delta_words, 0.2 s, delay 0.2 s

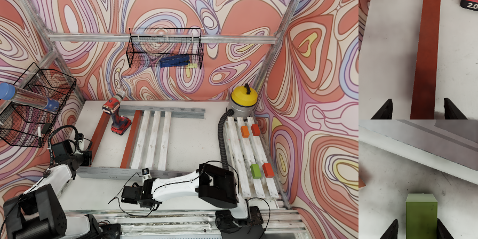R -117 848 243, -10 94 34, 96 0 29, 41. L -465 789 415, -18 74 65, 98 16 9, 57. Camera 872, 1 77 63, 100 -1 0

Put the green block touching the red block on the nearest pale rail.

R right 2 down 5 away 3 tipnear 1 close 41 L right 0 tipaway 0 open 1
